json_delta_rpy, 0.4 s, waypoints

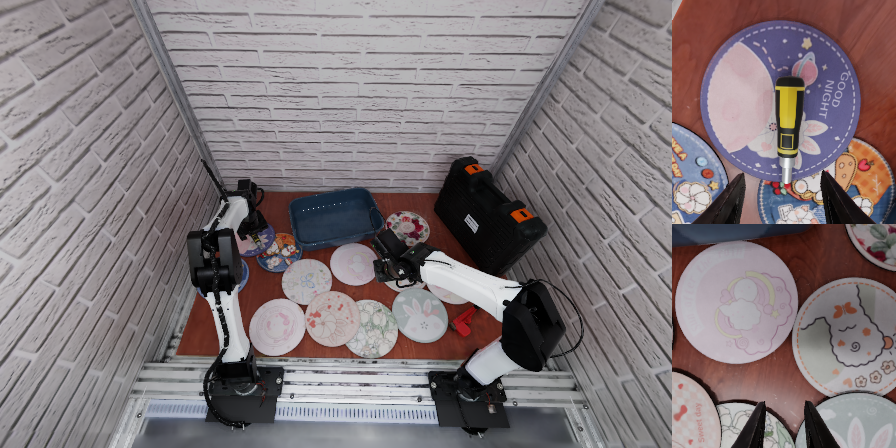R 301 -95 118, 42 7 -90, 18 -98 1, 28. L 466 374 82, 23 15 -96, 60 -80 1, 55. Camera -127 59 886, 63 1 -78, 2 -100 1

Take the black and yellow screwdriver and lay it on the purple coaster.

{"right": {"position": {"x": 0.1, "y": 0.3, "z": 0.3}, "grip": 0.28}, "left": {"position": {"x": 1.0, "y": 0.9, "z": 4.0}, "rotation": {"roll": 0.1, "pitch": -0.5, "yaw": 0.0}}}
